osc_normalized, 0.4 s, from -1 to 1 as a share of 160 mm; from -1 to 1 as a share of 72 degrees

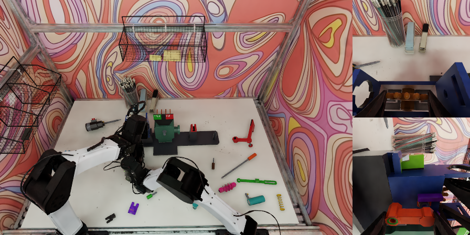R 398 122 84, 100 0 -2, 2 -5 100, 60. L 445 120 145, 86 6 -51, 4 -100 -5, 55. Camera -129 -56 880, 64 0 -77, -1 -100 0

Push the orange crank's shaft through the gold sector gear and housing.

[-0.016, -0.001, 0.001, -0.005, 0.004, -0.007, -0.03, 0.000, 0.000, 0.000, 0.000, 0.000, 0.000, -0.47]
